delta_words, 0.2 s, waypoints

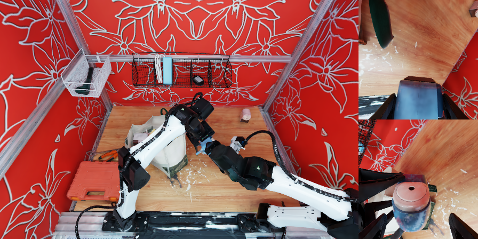R 155 626 365, -19 58 79, 65 68 -34, 82. L 121 633 427, 43 89 16, 79 -46 41, 61. Camera 880, 0 76 65, 100 0 0

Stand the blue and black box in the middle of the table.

R left 15 down 17 away 33 tipaway 1 ccw 1 tipleft 2 open 1 L tipaway 0 close 41
